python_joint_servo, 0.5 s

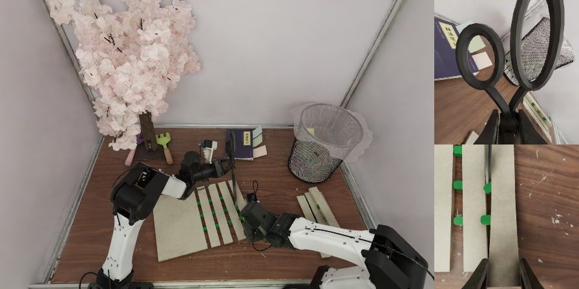R joints 51 76 35 -25 17 32, 210 -120 47, 47 12 -88, 28 -96 1, 32. L joints -30 125 64 52 34 -45, 440 -45 110, 45 -88 -14, -51 -38 77, 22. Camera -148 24 888, 66 -1 -75, 0 -100 2
right.servo_j([0.885, 1.327, 0.619, -0.443, 0.293, 0.550])
right.gripper.move(0.032)
left.servo_j([-0.517, 2.180, 1.113, 0.906, 0.587, -0.792])
left.gripper.move(0.022)

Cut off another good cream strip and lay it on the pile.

right.servo_j([0.884, 1.327, 0.619, -0.426, 0.300, 0.551])
right.gripper.move(0.000)
left.servo_j([-0.604, 2.189, 1.108, 0.907, 0.736, -0.866])
left.gripper.move(0.000)
